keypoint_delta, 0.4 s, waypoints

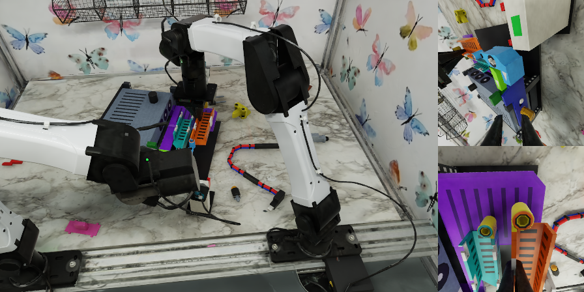R -61 563 650, 2 100 3, 98 -1 -17, 4. L -136 520 426, 0 69 73, -32 69 -65, 23. Camera 685, -1 72 69, 100 1 0

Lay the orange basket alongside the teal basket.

R501512497500499503491500505 L500499500502497503499504497
